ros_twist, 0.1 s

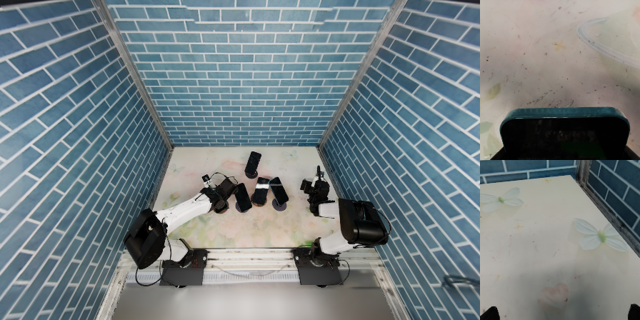R 372 -387 82, 86 -31 -41, -31 -95 6, 93. L 285 190 118, 61 28 -74, 50 -86 8, 71. Camera -115 51 871, 64 -1 -77, -1 -100 0

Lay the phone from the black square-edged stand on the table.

right_twist: {linear: {x: 0.000, y: 0.000, z: 0.000}, angular: {x: 0.00, y: 0.00, z: 0.00}}
right_gripper: {position: 0.093}
left_twist: {linear: {x: -0.055, y: 0.013, z: 0.129}, angular: {x: -0.07, y: 0.55, z: -0.15}}
left_gripper: {position: 0.058}
